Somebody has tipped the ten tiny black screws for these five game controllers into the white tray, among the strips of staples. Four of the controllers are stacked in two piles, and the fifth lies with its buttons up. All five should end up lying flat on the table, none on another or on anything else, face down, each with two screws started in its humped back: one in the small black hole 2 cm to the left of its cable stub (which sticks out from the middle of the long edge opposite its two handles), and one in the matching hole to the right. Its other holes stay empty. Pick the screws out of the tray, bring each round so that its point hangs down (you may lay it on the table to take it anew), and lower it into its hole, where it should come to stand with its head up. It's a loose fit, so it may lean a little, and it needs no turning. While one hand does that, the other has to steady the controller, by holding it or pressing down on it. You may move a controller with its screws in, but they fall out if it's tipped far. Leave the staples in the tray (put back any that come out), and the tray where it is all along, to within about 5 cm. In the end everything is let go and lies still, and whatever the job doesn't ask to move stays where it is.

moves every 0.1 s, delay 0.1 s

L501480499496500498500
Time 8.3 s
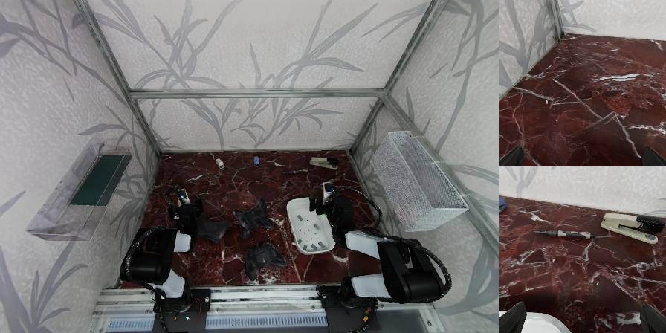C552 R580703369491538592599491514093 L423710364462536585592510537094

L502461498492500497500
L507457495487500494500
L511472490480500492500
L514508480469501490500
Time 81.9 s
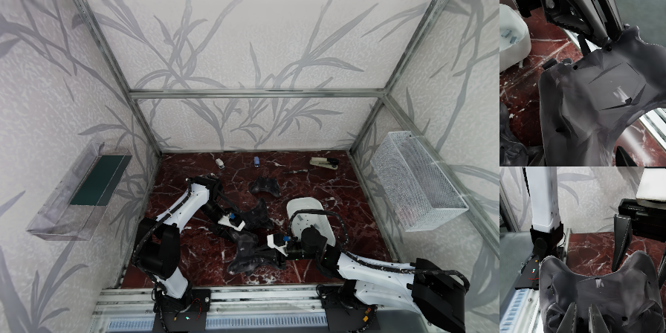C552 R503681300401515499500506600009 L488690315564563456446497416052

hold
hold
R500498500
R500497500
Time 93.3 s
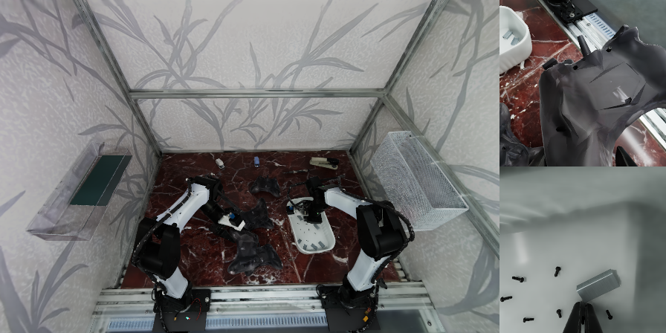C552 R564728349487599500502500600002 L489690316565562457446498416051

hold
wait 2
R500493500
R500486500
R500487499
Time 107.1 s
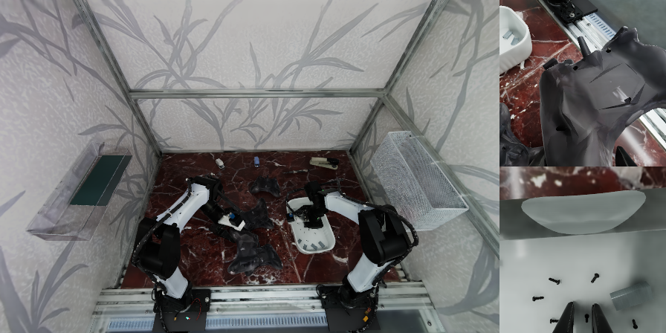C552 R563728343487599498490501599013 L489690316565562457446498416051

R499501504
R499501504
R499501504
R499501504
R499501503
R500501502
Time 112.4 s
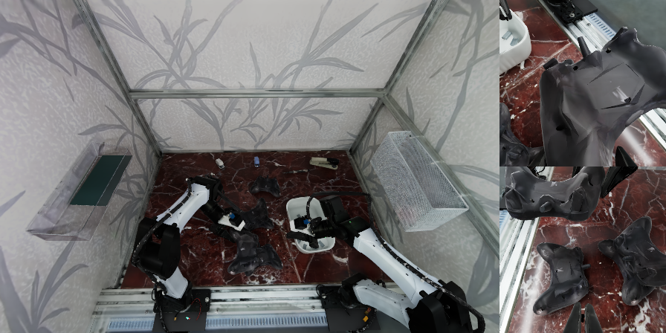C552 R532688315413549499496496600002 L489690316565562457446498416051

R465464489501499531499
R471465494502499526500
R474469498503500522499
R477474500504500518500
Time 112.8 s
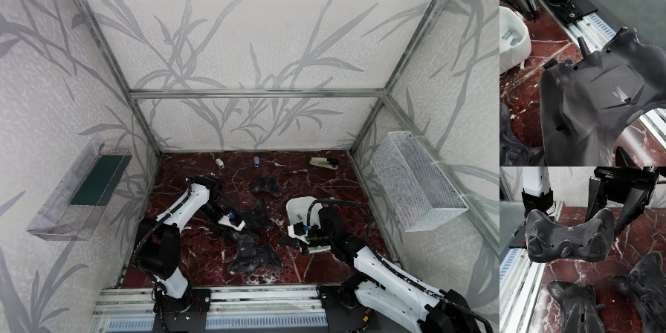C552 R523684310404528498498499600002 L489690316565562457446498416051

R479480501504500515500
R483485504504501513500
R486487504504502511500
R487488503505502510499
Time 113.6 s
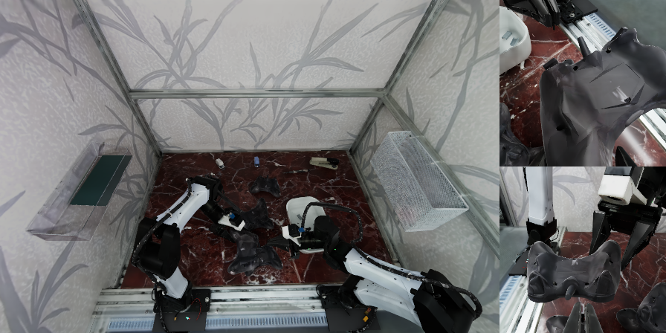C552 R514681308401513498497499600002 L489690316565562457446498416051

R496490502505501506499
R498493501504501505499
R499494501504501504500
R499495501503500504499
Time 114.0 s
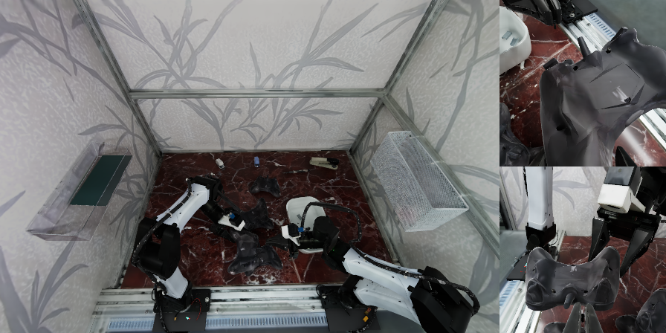C552 R514679308401510498498498600002 L489690316565562457446498416051

R498495500503500504499
R498495500503500504499
R499495500503500503499
R500494501503500503500
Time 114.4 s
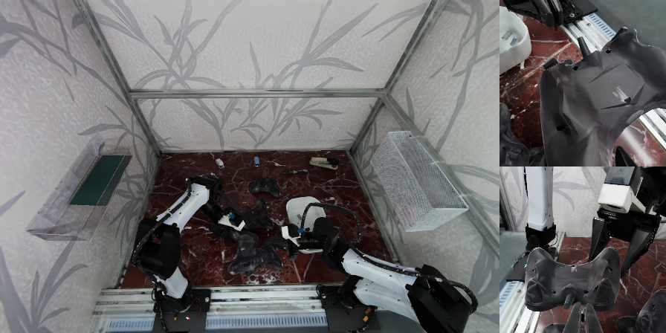C552 R513679308400509498498497600002 L489690316565562457446498416051

R500495501
R500498501
hold
hold
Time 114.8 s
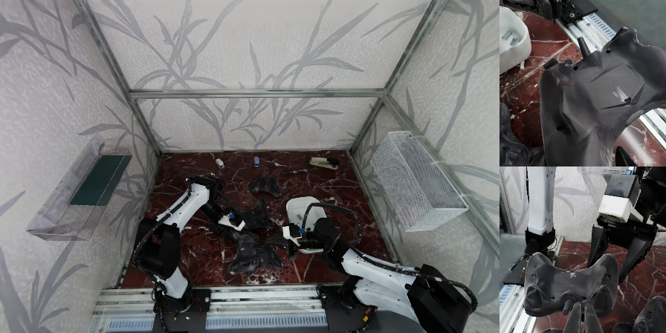C552 R513678308400506498498495600002 L489690316565562457446498416051

hold
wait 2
R494497503501502501500
R488493507503504503500
R482492508503504503499
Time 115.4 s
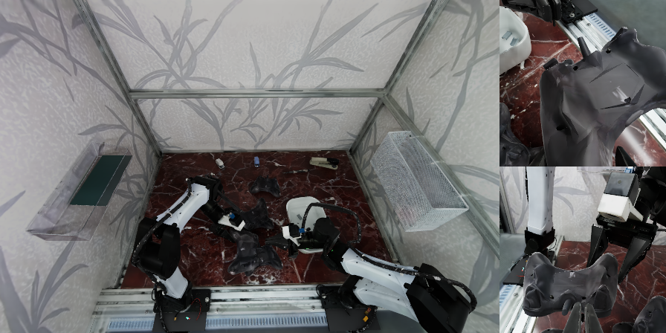C552 R512678308400506499498495600002 L489690316565562457446498416051

R480489508504503504499
R485485508504503504500
R487484506504502504499
R488486503503500503500
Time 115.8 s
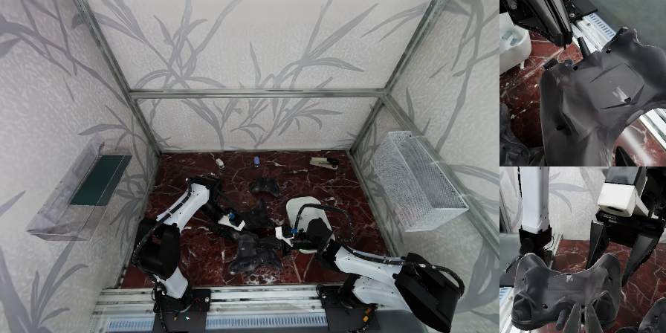C552 R508680309400507500500495600002 L489690316565562457446498416051

R487489501502499503499
R488491501502499502499
R491492502502499502499
R492493503502500501499
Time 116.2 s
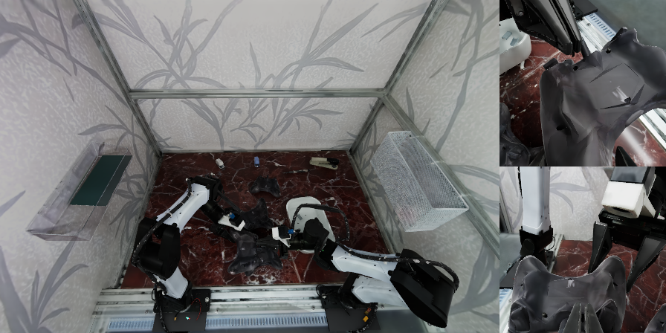C552 R505681308400508498498496600002 L489690316565562457446498416051

R493495504
R494495504501500501499
R495494503
R496493503
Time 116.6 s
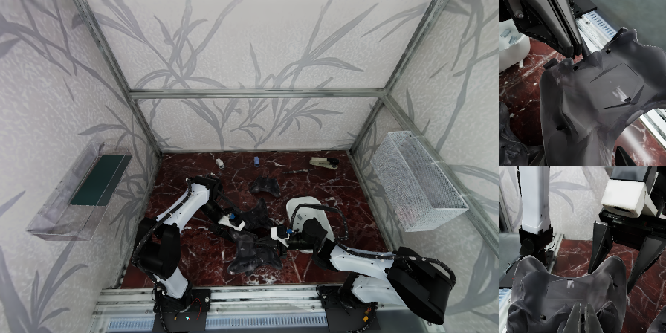C552 R505682308400508498498496600002 L488690316564563456446497416051

R496493503 L501498500
R496493503 L501498500
R496493503 L501498500
R496494502 L501498499
R498497501 L501499499
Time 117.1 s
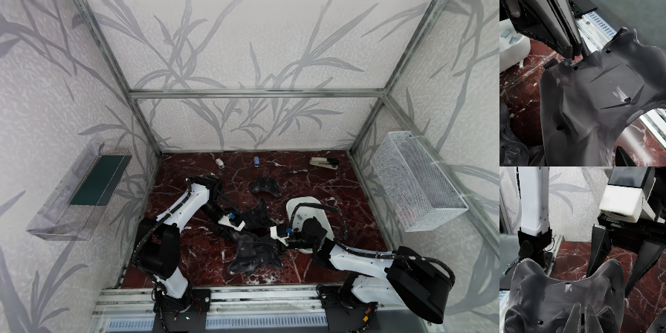C552 R504680309400507498498495600002 L488690316564563456446497416051

hold
hold
hold
hold
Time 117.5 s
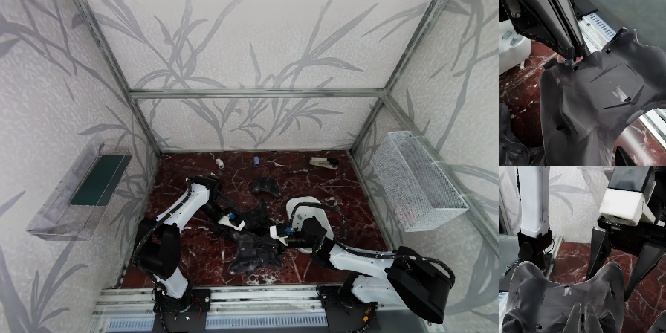C552 R504680309400507498498495600002 L489690316565562457446498416051

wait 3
R499501500
R499502499
R499504499499500499499
R499504500
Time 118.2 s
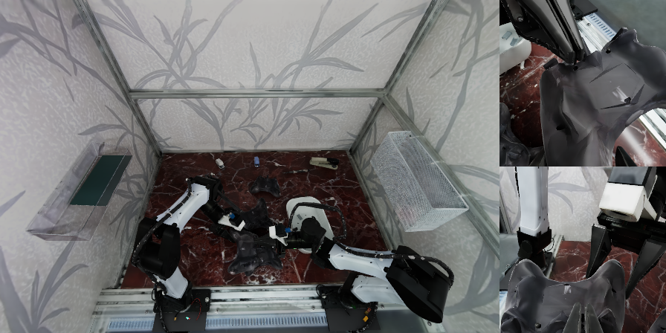C552 R503681309400508498498496600002 L489690316565562457446498416051

R500504500
R500506500499500499500
R500503500
R500502500
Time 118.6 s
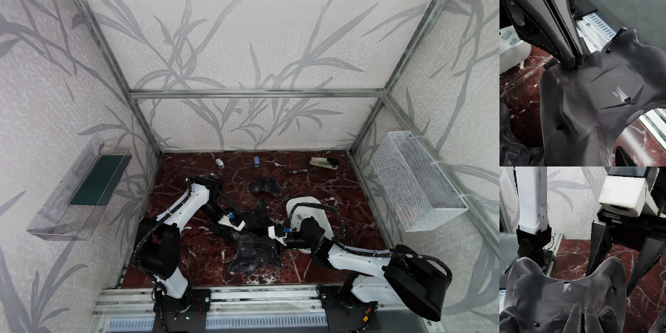C552 R503682309400509498498497600002 L488690315565562456446497416051

R500502500
R500502500
R500502500
R500502500
R500502500
R501502500
R501502500
hold
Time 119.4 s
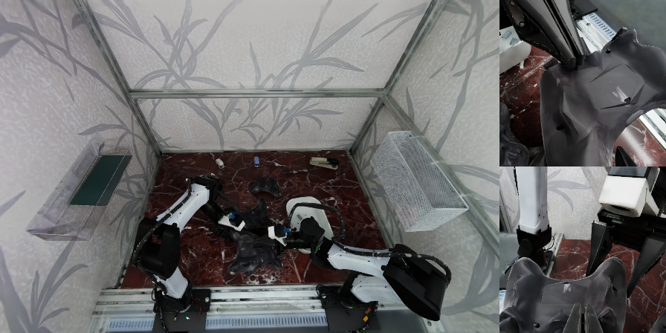C552 R503682309400509498498497600002 L488690315565563456446498416051

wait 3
R502499500
R502497499501500501499
R502498499
R502500499500500500499
R502501499
R501503498
R501503498
R501503499
R502503500
R502503500
R502503499
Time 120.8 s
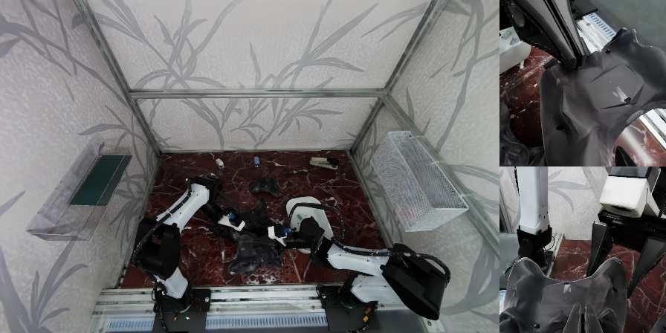C552 R503682309400508498497497600002 L488690315565563457446498416051

R502503499
R502503499
R502503499
R501503499
R501503499
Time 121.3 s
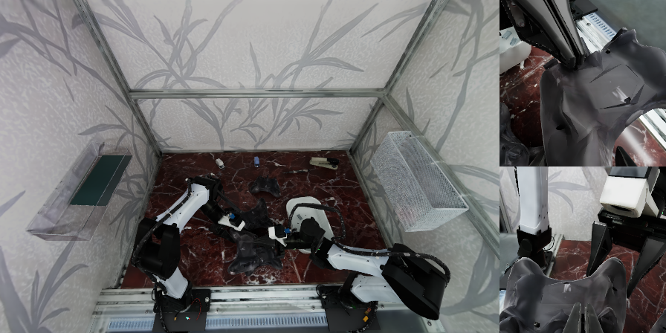C552 R503682309400508498498496600002 L488690315565563457446498416051

R501503499
R501503499
R501503499
R501500499
R501497499
R501499499
R501502499
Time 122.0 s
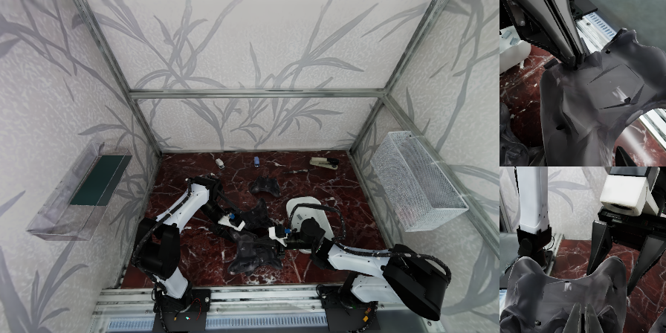C552 R503682309400508498498497600002 L488690315565563457446498416051

hold
hold
hold
hold
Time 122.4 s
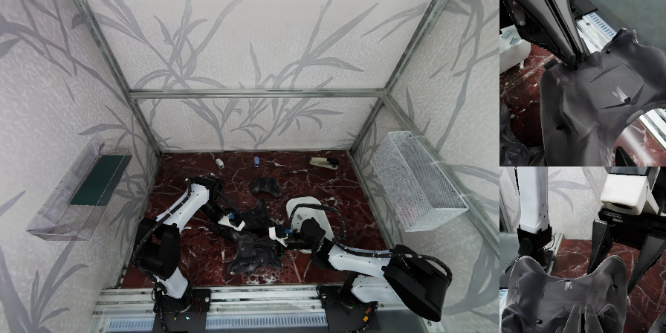C552 R504682308400508498498497600002 L488690315565563457446498416051

R499501500503499499499
R499500500506499499500
R499500500506499499499
R499500500504499499499
R499500500502499499514
R499500500502499499508
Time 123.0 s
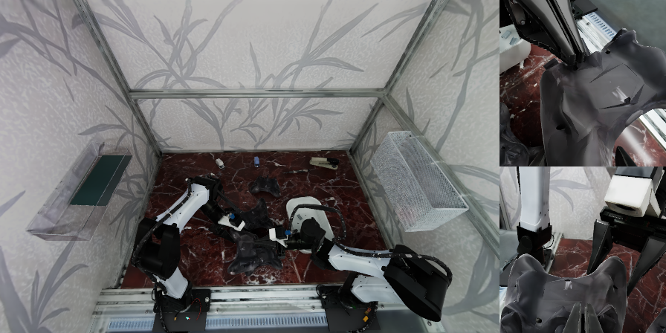C552 R504682308400508498498493600003 L488690315565563457446498416051

R499500500501500499505
R499500502
R499499502
R499499503
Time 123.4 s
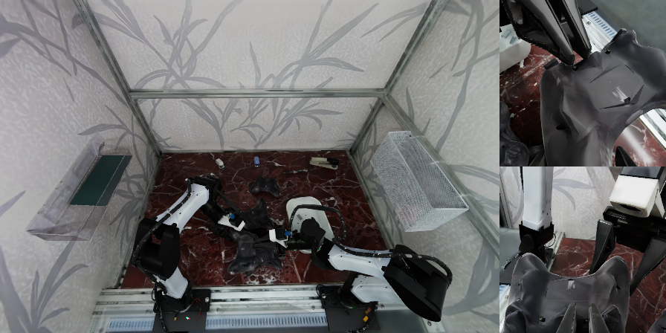C552 R504682308400509497496492600009 L488690316564563457446498416051

R499499503
R499498503
R499497503501501501500
R500493502502501502500
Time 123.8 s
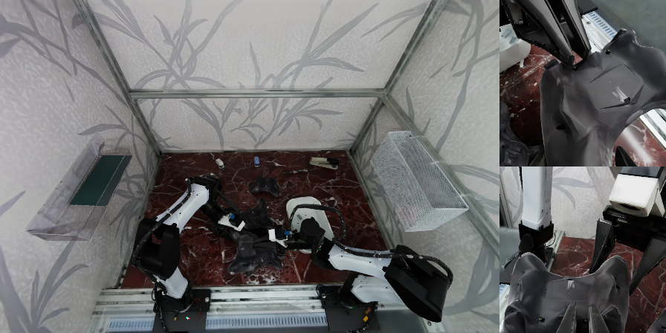C552 R504682308400509497496492600009 L488690316564563457446498416051

R501488502503501504500
R504485501504501504500
R507482500505502506500
R521481500505501506500
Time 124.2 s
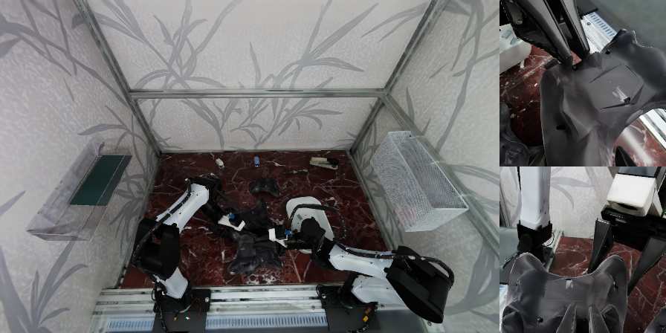C552 R504682308400510498497492600009 L488690315565562457446498416051

R534483500504500505500
R535489501505499500500 L490503515501496501490
R527495497507495495500 L483504528501492502490
R520504496507492490500 L477505540501488502490
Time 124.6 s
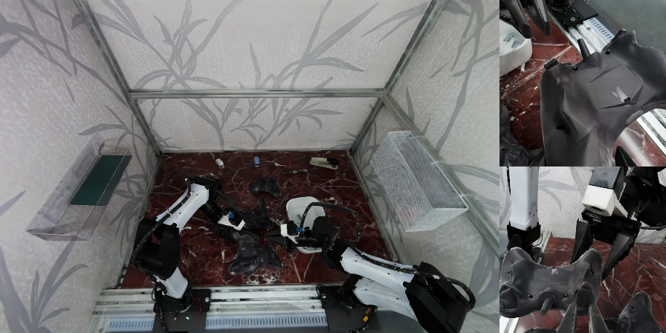C552 R513679312401509506505489599009 L488689316567561457448497414051

R512503496505492491500 L482507534501491502490
R512500498506492492500 L482509532500492502490
R513500498507491491500 L481509534499491502490
R517500501508492490500 L477509541499489502490
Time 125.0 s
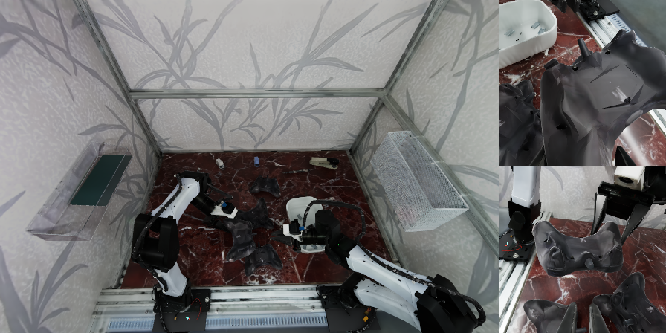C552 R519683314403523505502486599009 L482688326572561466459497409051

R512496498508492493500 L480509534500491502490
R512498496507491493500 L481509532499491502490
R514500497507490492500 L481508533498490502490
R516499502507491491500 L477509541498487501490
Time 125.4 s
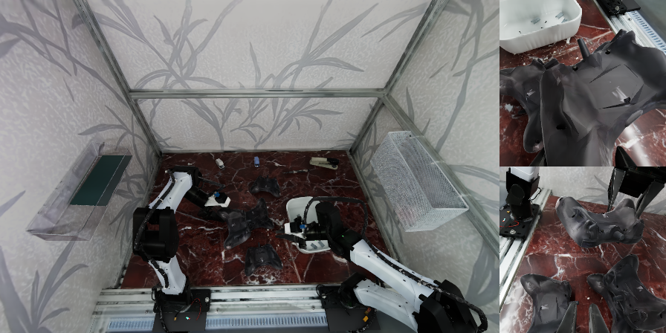C552 R524685317407535505498481598009 L476689336575561474470497405051

R511498500506491494500 L480509533498489501490
R511501498505491493505 L481509533498489501490
R513502499505491492505 L481509536498489501490
R516501504506492490500 L478508544498486501490
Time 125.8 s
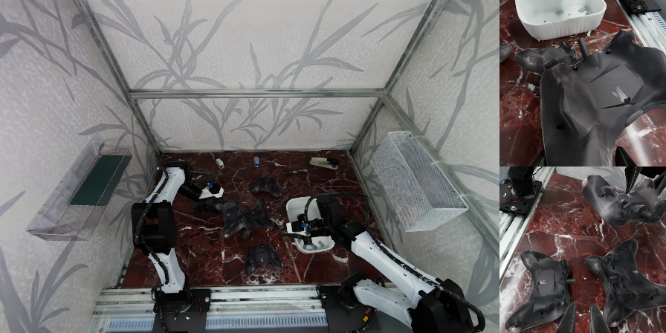C552 R529687319412547503491478597012 L469689346578560483481496402051

R512499504505493493500 L480509535498488501490
R512502503505493492500 L480509535498488501490
R514504504505493491500 L480510538498488501490
R516504508505493490500 L476510546499486501490
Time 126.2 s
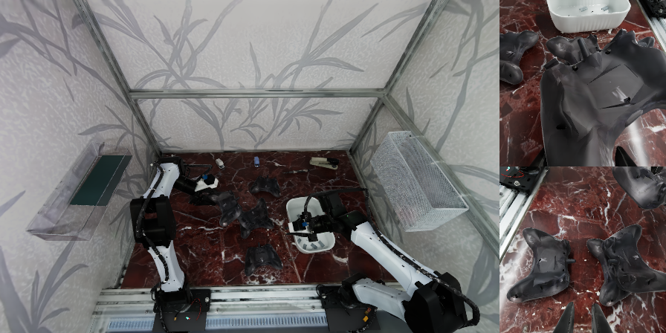C552 R534688321418557501484476596013 L464690356579560491493494400051

R512502507505494493500 L479511537499488501490
R512503506504494492500 L479514537499488501490
R514504507504494491500 L479516540500487501490
R517504511505494489500 L476518547500485501490
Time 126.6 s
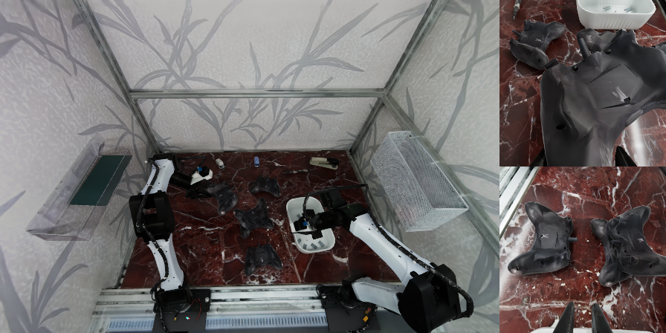C552 R539691323426567499476475594013 L458691365580560499505491401051

R512502508504495493500 L480517538501488501490
R512503507504494492506 L485528530502491501490
R514505508503494491506 L490538524502493501490
R517505512504494489500 L491549522502494501490
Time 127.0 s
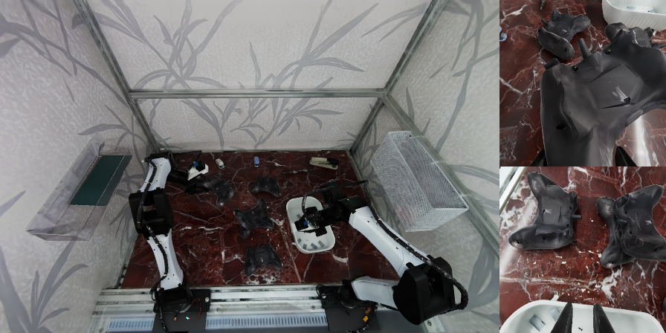C552 R544693326435576498469475592017 L453694373580560507516490402051

R518507513504493488500 L491558519502495501490
R519507512503493488500 L491560517503496502490
R519508512503492487500 L492559516505496502490
R513505508502495492500 L493542516506497502490
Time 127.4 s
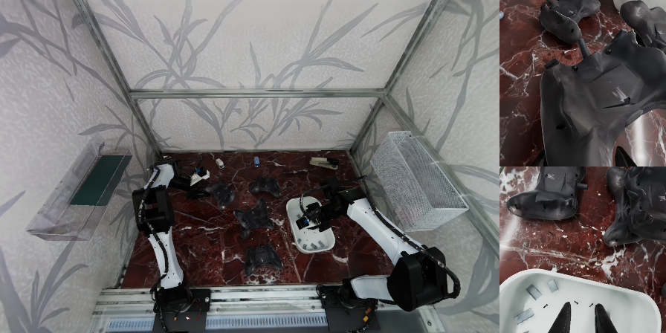C552 R550696330447585498460477589018 L452708374580559507519486403051

R516507510502493489500 L493535515506498502490
R521510513502492486500 L493531515506498502490
R526517517502490482506 L493531512505498502490
R529524517502489480506 L494531510504498502490
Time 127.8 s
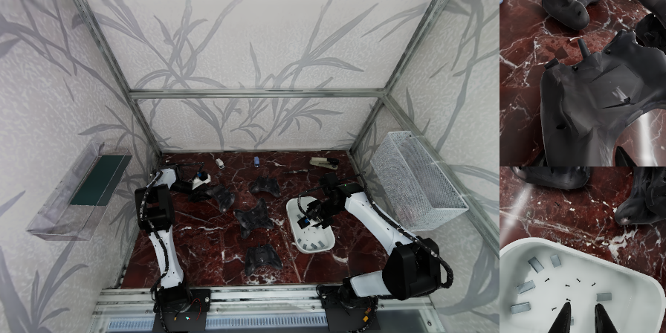C552 R556699334461592497450482585020 L452716376580559509520488403051

R524533512501489483500 L494527510503499502490
R518539510501491486500 L494523510504499502490
R511540509502492489500 L494521509504499502490
R506531507502495493500 L494518509504499502490
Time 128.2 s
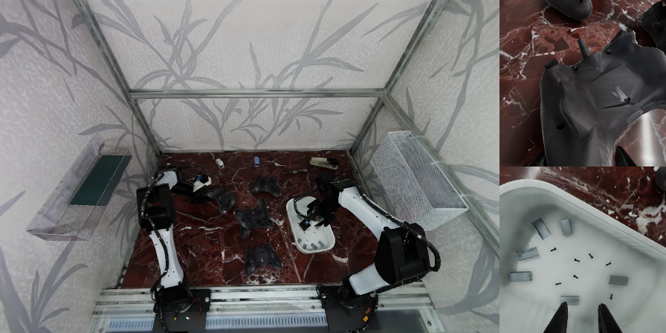C552 R563708337480598493440493579024 L452721376580559509520488403051

R501527506502496496500 L494516508503499502490
R497524506502497499500 L494516507503499502490
R495525503501497500500 L494515507503499502490
R495524501 L494515507503499502490
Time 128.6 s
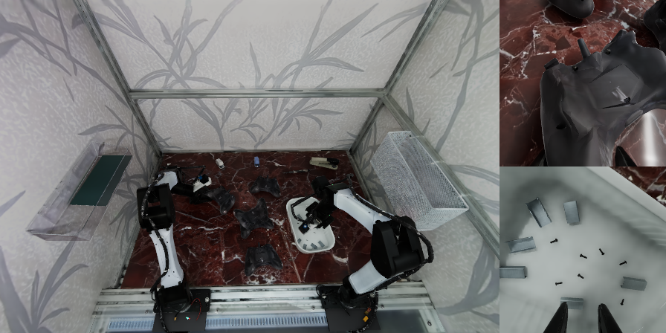C552 R566716338487599494436497577024 L452721376580560510520489403051

R494520502501498501500 L494515507502499502490
R494517502 L495513506
R493516502501499501500 L496509504
R494516500 L498504503
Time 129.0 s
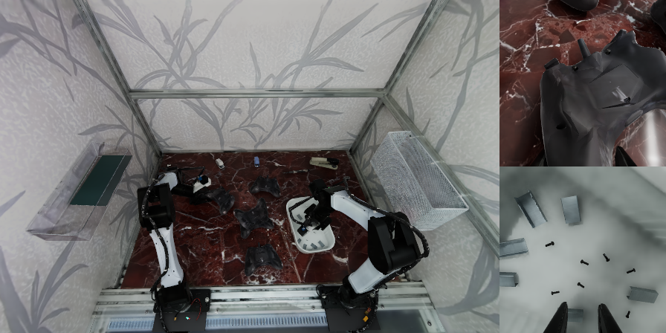C552 R566721339489599494435497576024 L451724377580560511521490403051

R494515499500499501500 L499501502
R495515499
R494512499
R494509499
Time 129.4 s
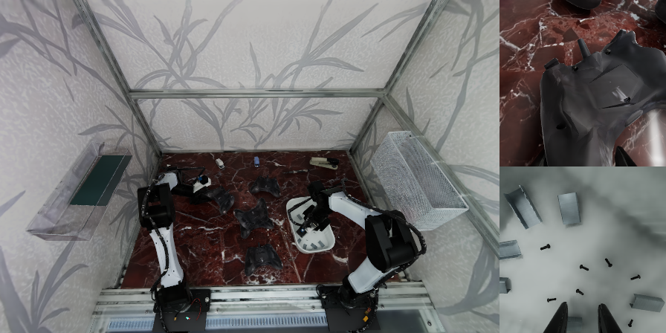C552 R566724339491599495434498575024 L450725378579560512522492403051

R494507498
R494506498499500503500
R494507497498500503500
R494506497498500503500
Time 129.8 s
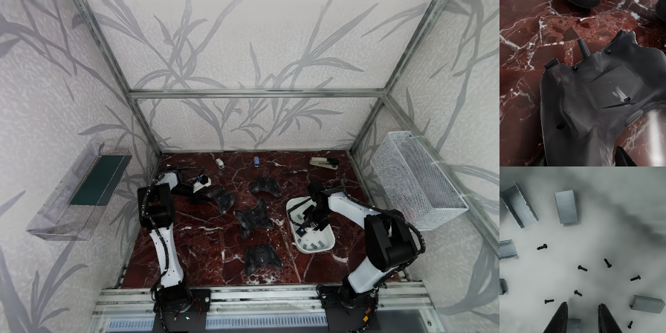C552 R566724339491599496434497575024 L450725378579560512522491403051

R495505497498500503500
R495503497
R496501499
R497500500
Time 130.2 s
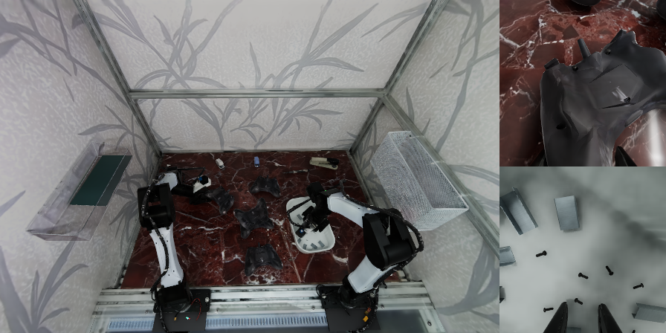C552 R565726339490599494434498575024 L450725378579561512522491403051

hold
hold
hold
hold
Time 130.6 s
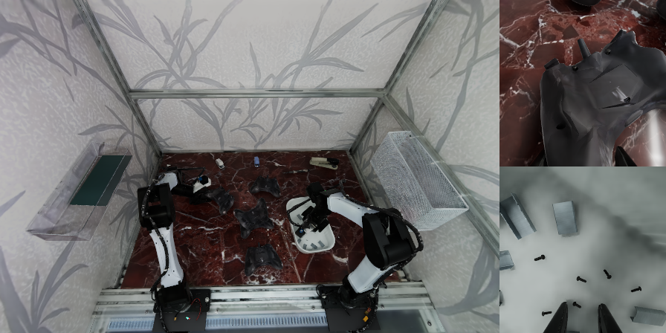C552 R564726338488599494434497575024 L450725378579561512522491403051

hold
R501501498500500499492 L501501500
R502502496499500499492 L501503500
R502504496498500499495 L501503500
R503505497 L501503500
R503505497 L500502500501500499523
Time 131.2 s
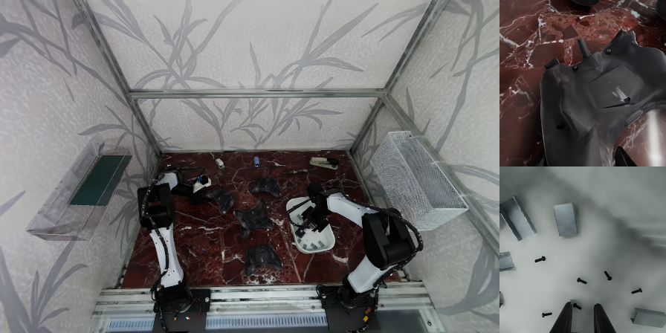C552 R564726338488599493434498575017 L450725378579561512522491403051

R502505498498500499500 L500502500501500499523
R502504498 L500502500501500499520
R502505499498500499500 L501502500
R502503500 L501489500
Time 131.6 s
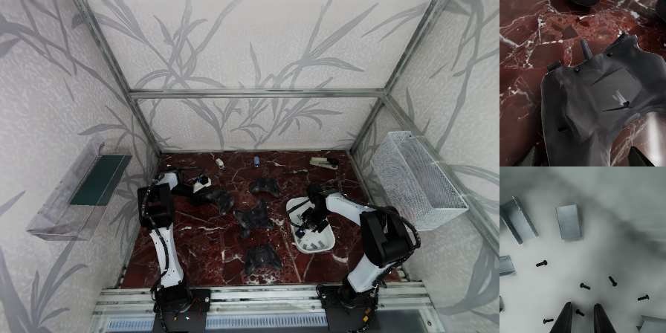C552 R564728337489599491434500575017 L450725378579560512522490403072

R502502500 L500476501
R502502500 L500464501
R502502500 L499452503
R502502500499500499484 L500441504504501501500
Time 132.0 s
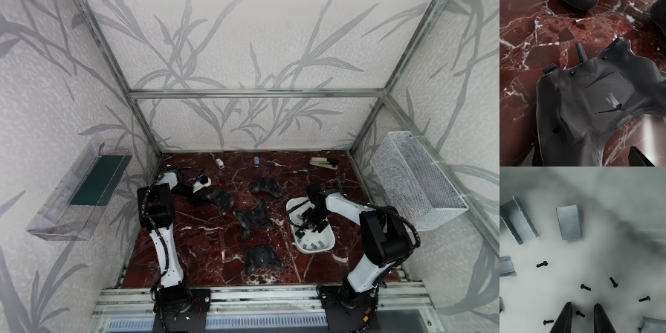C552 R565728337489599491434500575017 L451723377579560510522488403072

R502502500499500499484 L500437503504503501500
R501502502 L501438499502504502500
R501502502 L500455496501504501500
R501502502 L510463484501508504500
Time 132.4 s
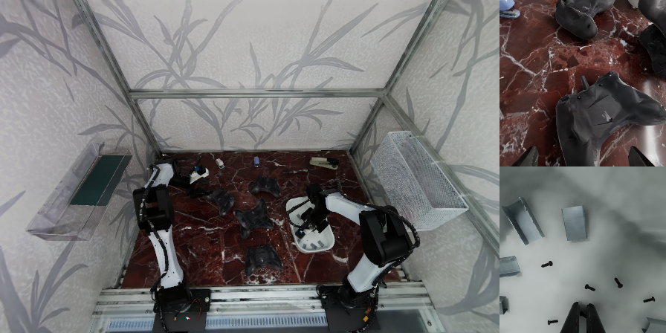C552 R565728337490599490434501575005 L450707380579560512521491403072

R501502502 L519468475501513506500
R501502501 L522469474503515507500
R501496501 L526474471505518510500
R500490502 L526483468506519511500
